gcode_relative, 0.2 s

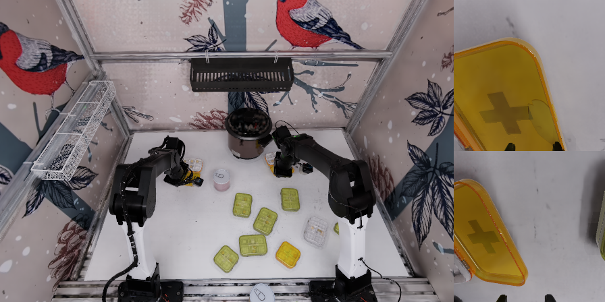R 435 -159 60, 20 4 -98, -97 15 -19, 24. L 430 262 19, 25 -4 -97, -89 39 -24, 24. Camera -133 59 872, 65 0 -76, 0 -100 -1

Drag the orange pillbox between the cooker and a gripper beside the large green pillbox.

T2 G91 G1 X-18.2 Y-3.4 Z0.6 A0.0 B0.1 C0.2 S24.4
